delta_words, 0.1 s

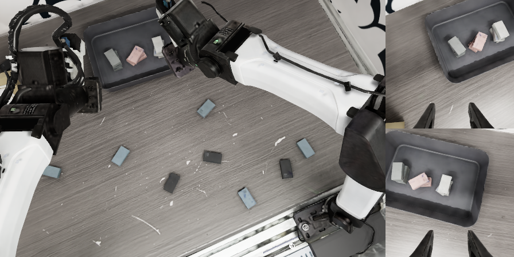R -29 634 336, -30 83 47, 83 -1 55, 40. L -229 633 249, 3 83 55, 100 0 -5, 40. Camera 760, 0 97 24, 100 0 0

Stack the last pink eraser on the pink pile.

done
